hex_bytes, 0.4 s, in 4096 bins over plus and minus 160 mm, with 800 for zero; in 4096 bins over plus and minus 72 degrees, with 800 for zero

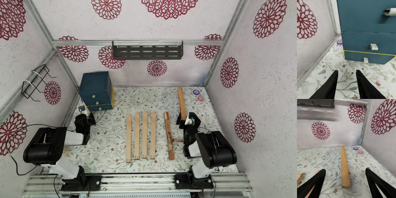R 254 729 465, 16 7 98, 99 -1 -16, 94. L -420 780 502, -29 36 89, 95 4 29, 41. Camera 872, 0 77 64, 100 0 0

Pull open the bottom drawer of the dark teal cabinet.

800800800800800800000678A068C576279A82F926
